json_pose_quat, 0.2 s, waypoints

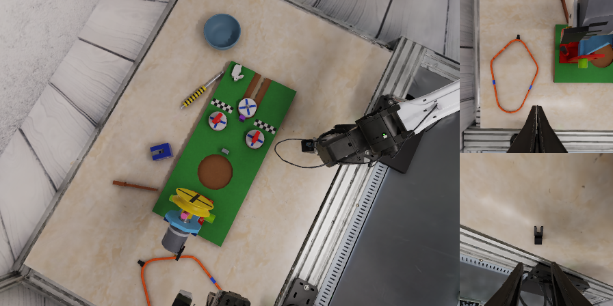R 100 -166 77, -5 -1 -100, 48 -88 -2, 42. L 242 301 195, 41 0 -91, 2 -100 1, 0. Camera 318 72 845, 6 -12 -99, -89 -46 0
{"right": {"position": [0.100, -0.166, 0.077], "rotation": [0.003, -0.969, -0.246, 0.024], "gripper": 0.042}, "left": {"position": [0.242, 0.301, 0.195], "rotation": [0.004, 0.978, 0.009, 0.209], "gripper": 0.000}}

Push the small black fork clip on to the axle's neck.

{"right": {"position": [0.102, -0.167, 0.070], "rotation": [-0.001, -0.971, -0.239, 0.001], "gripper": 0.041}, "left": {"position": [0.241, 0.301, 0.195]}}
